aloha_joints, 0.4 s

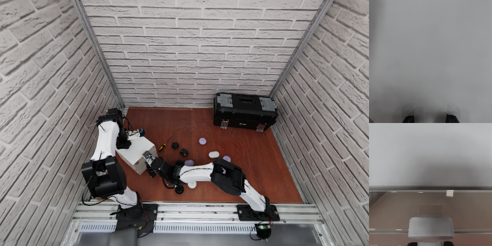R joints 73 133 90 16 19 8, 239 277 72, 56 70 -44, 79 -62 1, 20. L joints 16 91 82 -74 -2 83, 297 393 160, 11 6 -99, -91 -39 -12, 26. Camera -121 81 877, 63 -1 -78, 0 -100 2
[0.288, 1.581, 1.439, -1.297, -0.027, 1.448, 0.29, 1.274, 2.317, 1.563, 0.286, 0.327, 0.143, 0.22]

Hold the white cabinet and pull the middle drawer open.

[0.286, 1.599, 1.429, -1.306, -0.005, 1.453, 0.29, 1.320, 2.134, 1.247, 0.407, 0.361, 0.165, 0.15]
